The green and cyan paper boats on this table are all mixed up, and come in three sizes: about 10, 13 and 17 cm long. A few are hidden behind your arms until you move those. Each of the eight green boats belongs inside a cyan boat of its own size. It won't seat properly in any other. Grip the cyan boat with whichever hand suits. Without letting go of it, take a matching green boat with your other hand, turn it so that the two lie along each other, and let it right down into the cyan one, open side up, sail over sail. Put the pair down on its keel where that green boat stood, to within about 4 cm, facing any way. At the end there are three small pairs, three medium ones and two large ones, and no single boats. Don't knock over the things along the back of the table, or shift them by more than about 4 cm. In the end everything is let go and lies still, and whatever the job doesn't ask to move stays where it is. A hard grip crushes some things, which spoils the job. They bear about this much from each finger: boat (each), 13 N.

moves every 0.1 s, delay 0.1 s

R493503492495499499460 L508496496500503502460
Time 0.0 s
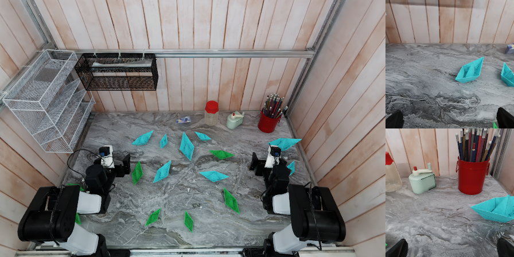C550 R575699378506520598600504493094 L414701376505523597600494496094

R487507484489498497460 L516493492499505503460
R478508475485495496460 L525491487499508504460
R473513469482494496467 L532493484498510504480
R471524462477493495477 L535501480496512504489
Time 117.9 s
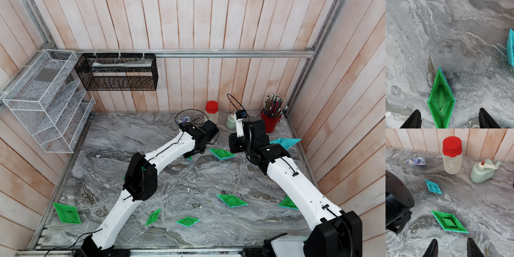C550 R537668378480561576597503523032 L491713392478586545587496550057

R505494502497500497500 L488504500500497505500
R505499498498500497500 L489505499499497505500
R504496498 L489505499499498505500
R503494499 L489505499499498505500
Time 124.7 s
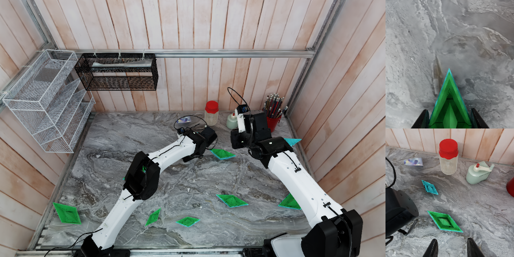C550 R539665379483563575597500522032 L488720392473585545585500553040

L452447496502495498500
L440442496503494497500
L430443493505494496500
L429446491506495495500
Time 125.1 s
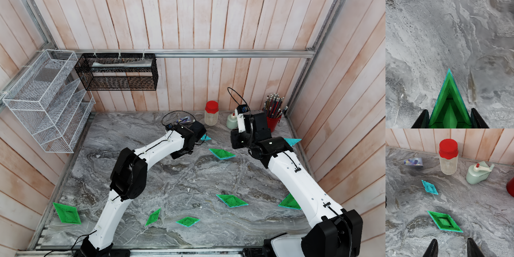C550 R539665379483563575597500522032 L472711389468585541582503558040

L428452487507496495500
L428456486508496495500
L428465480509496494500
L428470476510497494500
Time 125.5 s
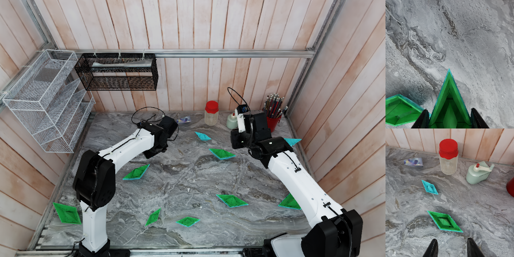C550 R539665379483563575597500522032 L445701382465585540576502564040

L431479470510497495500
L434485468511497496500
L438494466511498496500
L439499465511498497500
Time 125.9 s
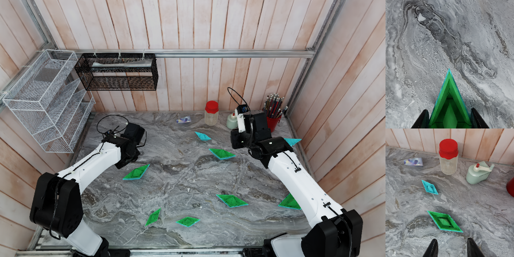C550 R539665379483563575597500522032 L419699368462584540571498571040

L441503468511498497500
L443505472512499498500
L444507481510501499500
L445509488508503500500
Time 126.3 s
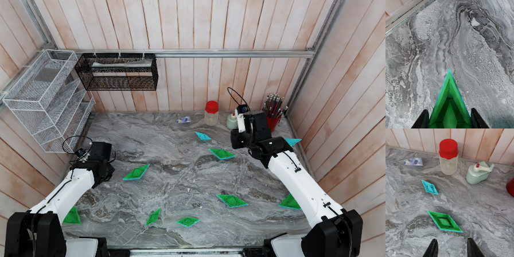C550 R539665379483563575597500522032 L396705351459583538563496577040

L447512501503507501500
L448516509500511501500
L454517517499513501500
L459517520500513501500
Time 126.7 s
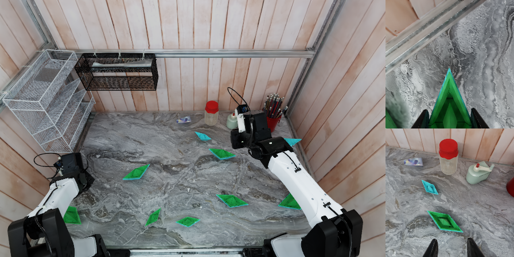C550 R539665379483563575597500522032 L376714344458585532560500580040

L475510522505510502500
L485504523509506503500
L493499522511504503500
L497502516509503502500
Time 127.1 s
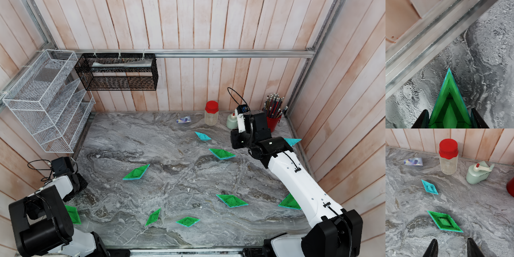C550 R539665379483563575597500522032 L368722344461587530564503577040

L499502511506502501500
L500499510506502501500
L500497509505502500500
L501497507504502500500
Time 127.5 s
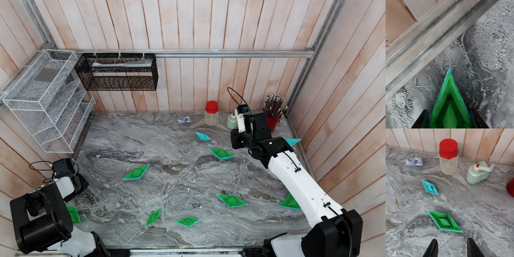C550 R539665379483563575597500522032 L367725346460586532565502576040

L501497507504502500500
L501497506504502499500
L501497506504502499500
L502497506504502499500
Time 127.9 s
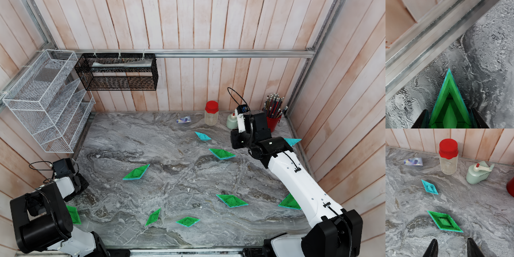C550 R539665379483563575597500522032 L367725346460586532565502576040

L501497505503501500500
L501497505
L501497504
L501497503
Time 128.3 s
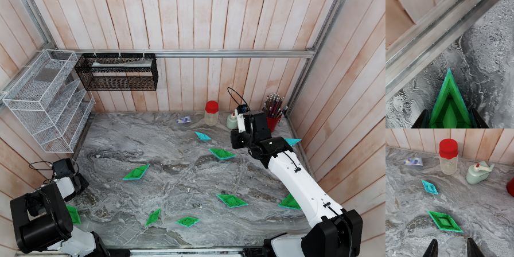C550 R539665379483563575597500522032 L367724347461585534566500576040

L500498502
L499498501
L499498501
L499498501
L499498500
L499498500
L499498500
L499498500
L498498500
L498498500
R510504505499511500500 L499498500500500500516
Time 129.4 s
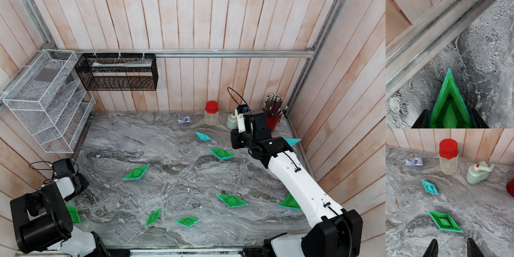C550 R539665379483563575597500522032 L368724347461585535566499575040

R520509509498522499500 L499498500500500500516
R531515514498533497500 L500493500501500500510
R537521518497539495500 L500487500
R541521519498544494500 L501482499
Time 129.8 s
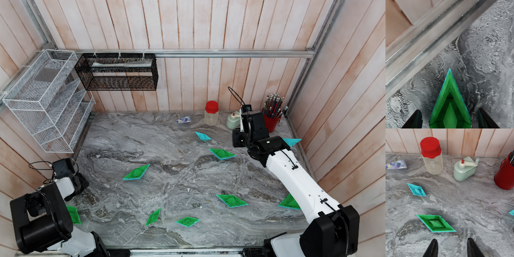C550 R544668382498565576600499504032 L368724347461585535566499575055

R545518520501547493500 L502480498
R549516519504549491500 L502476498
R552517517506550490500 L502473498498500499500
R553519516508549489500 L506466490499499499472
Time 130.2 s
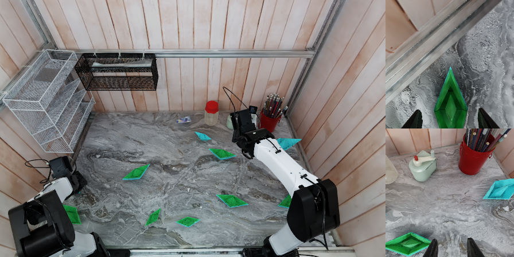C550 R555678389533567567592492462032 L368717346460584536566499575055

R553520515509549488500 L510462482500498500472
R554520514511547487500 L511464468501495502484
R555520512513545485500 L510468460501493504500
R553522509514541485500 L511478453500492505500
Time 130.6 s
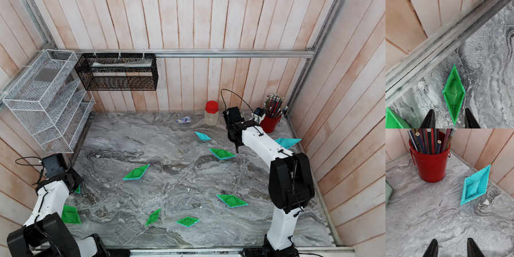C550 R568688396565559548566488426032 L370703342456581540564497577027

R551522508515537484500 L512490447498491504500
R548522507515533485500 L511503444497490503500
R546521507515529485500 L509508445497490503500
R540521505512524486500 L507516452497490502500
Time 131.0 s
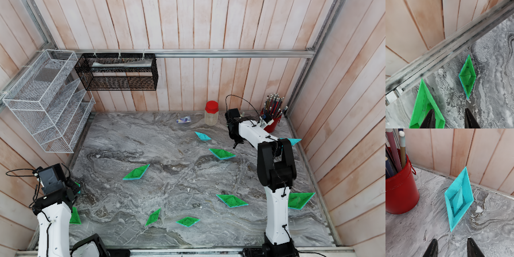C550 R582698402583547528534496406032 L373696328446574541558497581027

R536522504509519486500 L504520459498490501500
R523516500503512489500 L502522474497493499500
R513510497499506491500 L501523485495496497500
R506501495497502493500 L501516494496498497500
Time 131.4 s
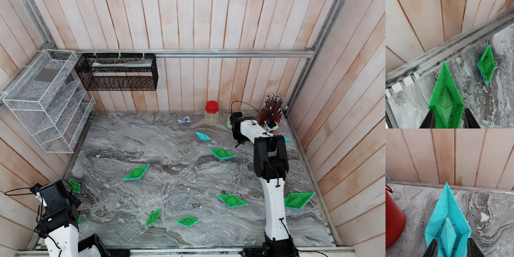C550 R591707405590540516516504401032 L375699317441571537552498586027

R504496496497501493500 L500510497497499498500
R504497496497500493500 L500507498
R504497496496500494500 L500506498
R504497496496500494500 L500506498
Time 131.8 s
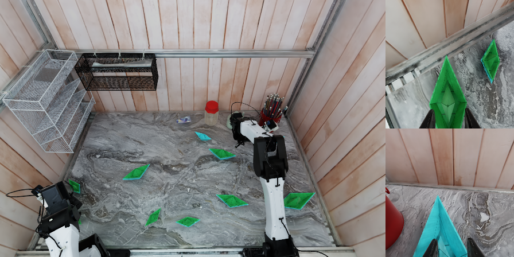C550 R591708404590540516515505401032 L375701316441572536551499586027

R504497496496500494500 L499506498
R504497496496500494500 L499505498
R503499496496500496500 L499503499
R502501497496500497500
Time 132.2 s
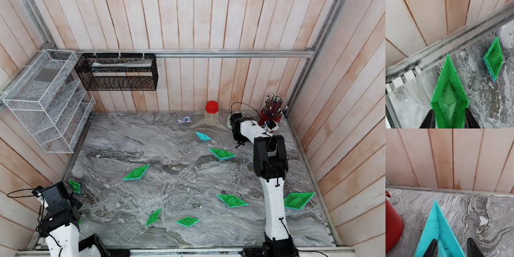C550 R592706404592536516515504401032 L375702316442574534551500586027

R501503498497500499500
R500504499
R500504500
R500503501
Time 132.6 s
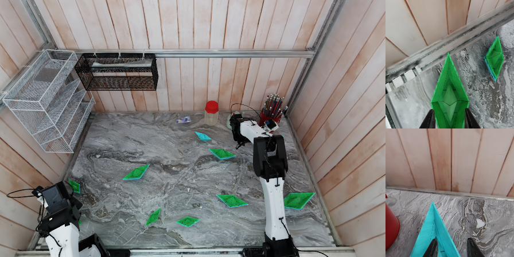C550 R592706403593534515515501401032 L375702316442574534550500586027

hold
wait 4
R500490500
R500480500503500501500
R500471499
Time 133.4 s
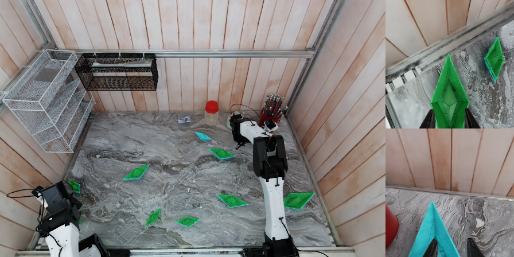C550 R592707403593534514515500401032 L375702316442574534550500586027

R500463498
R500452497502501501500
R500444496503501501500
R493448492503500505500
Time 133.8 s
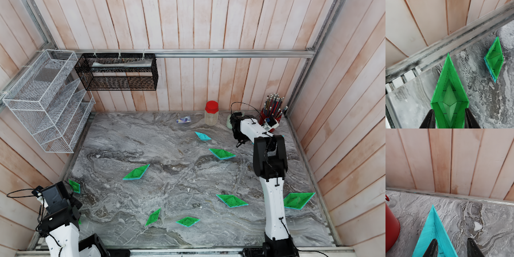C550 R592701404593534514515498401032 L375702316442574534550500586027

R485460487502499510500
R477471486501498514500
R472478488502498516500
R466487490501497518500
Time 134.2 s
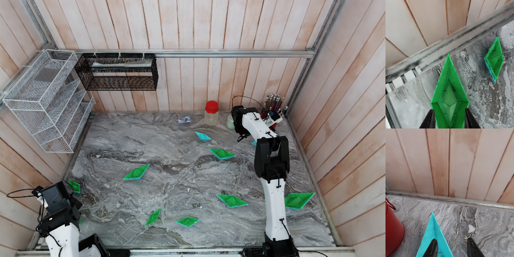C550 R590693402591540513515498401032 L375702316442574534550500586027

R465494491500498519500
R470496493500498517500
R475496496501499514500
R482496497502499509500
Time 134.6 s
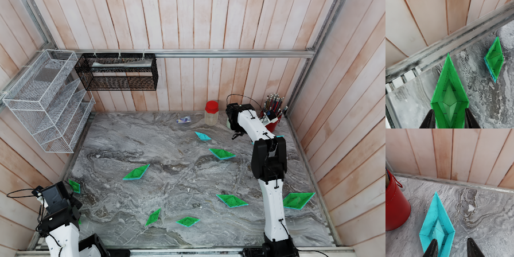C550 R582693401584552515518498402032 L375702316442574534550500586027

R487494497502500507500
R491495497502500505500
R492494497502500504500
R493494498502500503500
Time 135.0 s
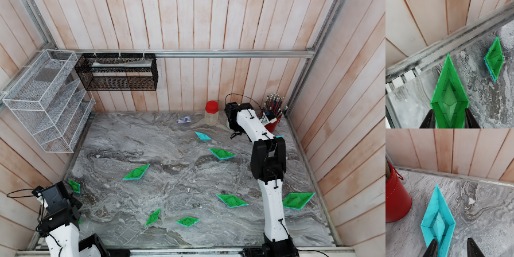C550 R580694401582556515519498402032 L375702316442574534550499586027

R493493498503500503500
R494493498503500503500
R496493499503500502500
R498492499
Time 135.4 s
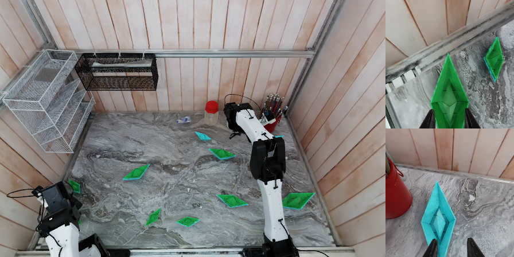C550 R579694400580558515519499402032 L375702316442574534550499586027

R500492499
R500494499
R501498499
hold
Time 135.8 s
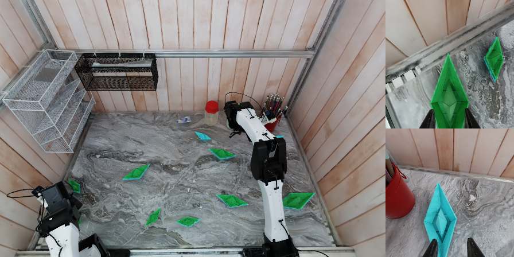C550 R578692400580558516519502402032 L375702316442574534550499586027

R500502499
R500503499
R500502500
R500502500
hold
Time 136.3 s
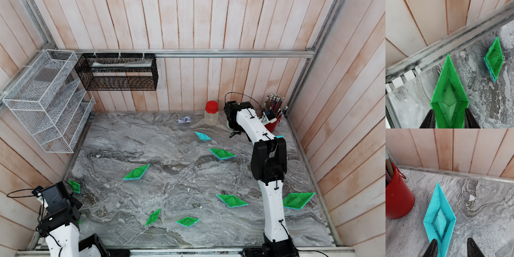C550 R578692400580558516519501402032 L375702316442574534550499586027

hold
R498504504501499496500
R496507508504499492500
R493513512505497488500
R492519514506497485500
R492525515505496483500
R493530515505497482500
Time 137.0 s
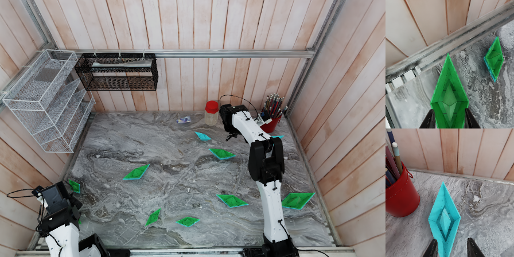C550 R575694401583551521522503403032 L375702316442574534550499586027

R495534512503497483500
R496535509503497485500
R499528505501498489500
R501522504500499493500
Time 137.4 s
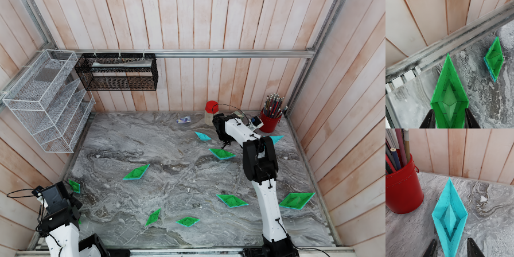C550 R572702403588539525527502404032 L375702316442574534550499586027

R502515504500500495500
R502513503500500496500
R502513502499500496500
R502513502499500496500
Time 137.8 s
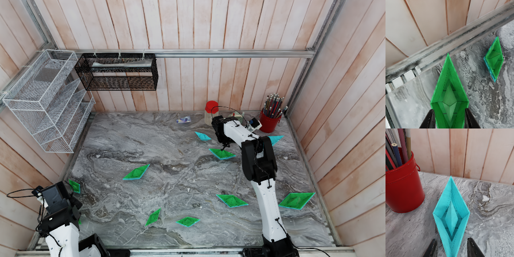C550 R572703404589538526527503404032 L375702316442574534550499586027

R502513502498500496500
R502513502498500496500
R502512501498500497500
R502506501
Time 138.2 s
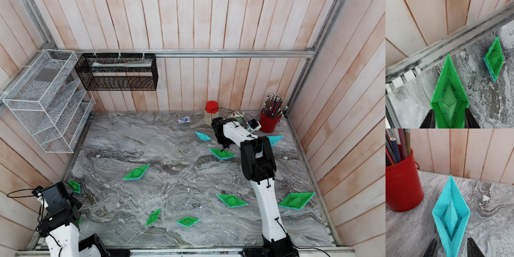C550 R572706404590536526527501404032 L375702316442574534550499586027

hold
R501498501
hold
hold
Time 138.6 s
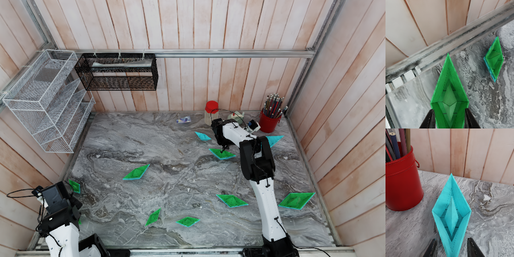C550 R572707404590535526528501404032 L375702316442574534550499586027

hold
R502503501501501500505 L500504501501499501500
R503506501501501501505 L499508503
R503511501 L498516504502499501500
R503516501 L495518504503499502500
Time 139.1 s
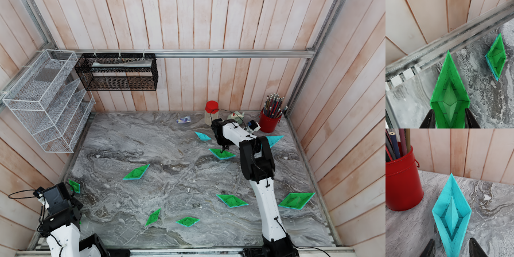C550 R572707404590535526527501404037 L375705316442574534550500587027

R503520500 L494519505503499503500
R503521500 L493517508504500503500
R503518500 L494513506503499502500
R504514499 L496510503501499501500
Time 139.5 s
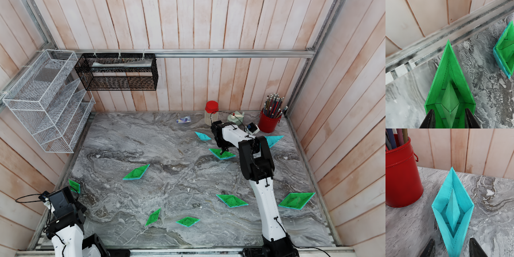C550 R572712404590535527527503404037 L375714316442575533550500587027

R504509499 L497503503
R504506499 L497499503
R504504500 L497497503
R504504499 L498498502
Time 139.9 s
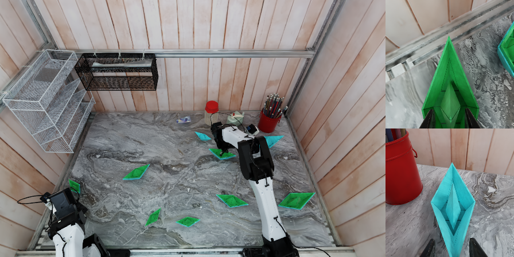C550 R572713404590535527527504404037 L374716316442575533549500587027

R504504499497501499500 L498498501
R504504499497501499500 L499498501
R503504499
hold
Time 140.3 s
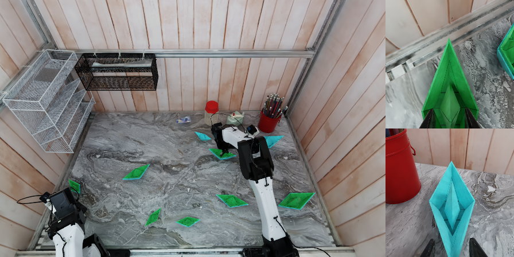C550 R573715404590535526527501404037 L374716316442574533549499587027

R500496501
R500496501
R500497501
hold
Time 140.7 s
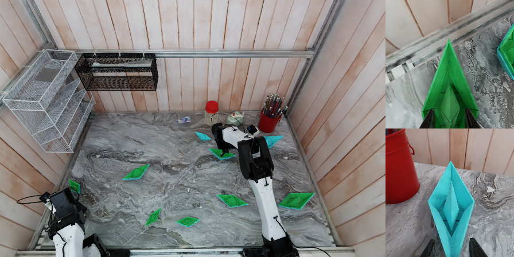C550 R573715404590535525527501404037 L374715316442574533549499587027

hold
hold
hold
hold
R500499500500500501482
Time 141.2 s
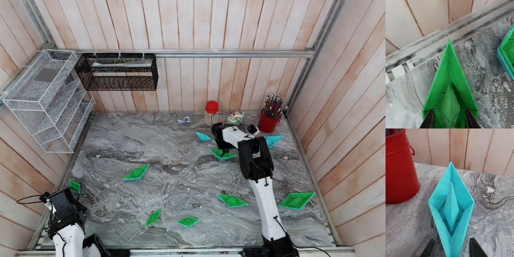C550 R573715404590535525527500404037 L374715316442574533549499587027

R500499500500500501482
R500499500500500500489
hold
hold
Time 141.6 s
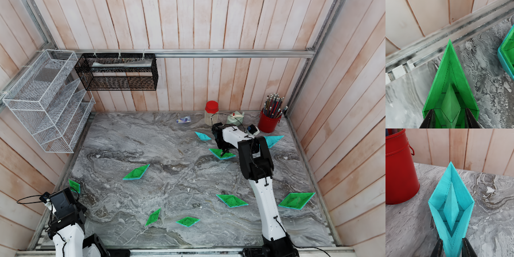C550 R573715404590535525527500404021 L374715316442574533549500587027

hold
R499499500501500501507 L500500500500500500483
L500500500500500500483
L500500500500500500491
hold
